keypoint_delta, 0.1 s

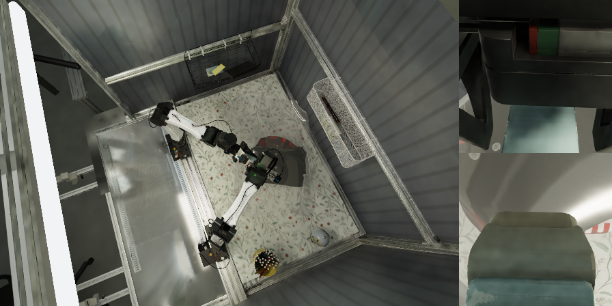R 144 1145 294, 13 87 48, -53 47 -71, 67. L 112 1136 314, 85 38 -37, -52 47 -71, 32. Camera 1375, 0 96 29, 100 0 0

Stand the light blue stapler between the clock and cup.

R500500500479519471522481529 L500500500517485523483515477
